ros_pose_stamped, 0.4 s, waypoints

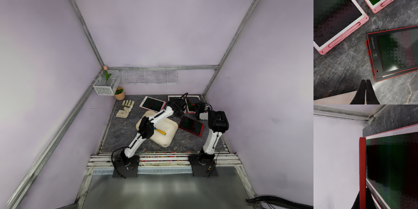R 529 -399 83, 89 -28 -37, -38 3 -93, 5. L 355 -155 131, 27 -37 -89, -65 -75 12, 0. Camera -110 62 879, 63 -1 -78, -1 -100 0
right_pose: {position: {x: 0.5285, y: -0.3988, z: 0.0832}, orientation: {x: -0.517, y: 0.645, z: -0.469, w: 0.311}}
right_gripper: {position: 0.0051}
left_pose: {position: {x: 0.3550, y: -0.1548, z: 0.1313}, orientation: {x: 0.916, y: -0.324, z: 0.195, w: 0.133}}
left_gripper: {position: 0.0000}

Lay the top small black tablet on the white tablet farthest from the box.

right_pose: {position: {x: 0.5273, y: -0.3994, z: 0.0756}, orientation: {x: -0.519, y: 0.653, z: -0.466, w: 0.296}}
right_gripper: {position: 0.0000}
left_pose: {position: {x: 0.3561, y: -0.1542, z: 0.1223}, orientation: {x: 0.919, y: -0.321, z: 0.193, w: 0.124}}
